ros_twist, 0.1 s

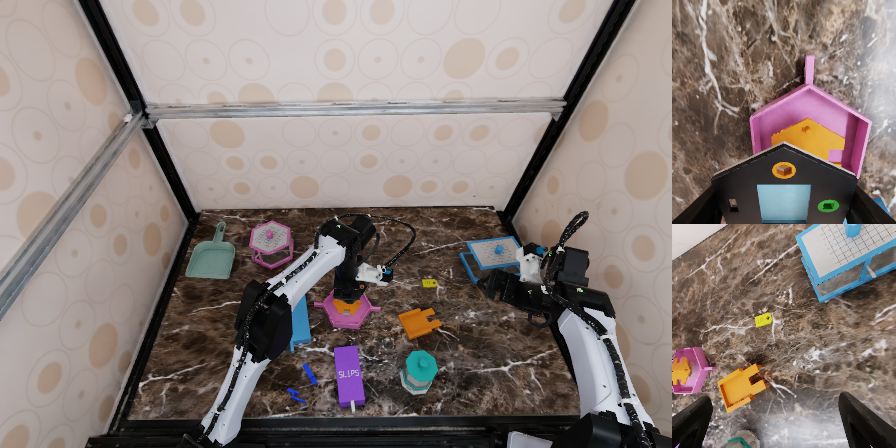R 329 -337 198, 60 23 -77, -13 -92 -38, 93. L 397 13 94, 9 -11 -99, -99 8 -10, 80. Camera -109 38 907, 67 2 -74, 2 -100 -1

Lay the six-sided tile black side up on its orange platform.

right_twist: {linear: {x: 0.000, y: 0.000, z: 0.000}, angular: {x: 0.00, y: 0.00, z: 0.00}}
right_gripper: {position: 0.094}
left_twist: {linear: {x: 0.000, y: 0.003, z: -0.024}, angular: {x: 0.18, y: -0.01, z: -0.02}}
left_gripper: {position: 0.038}
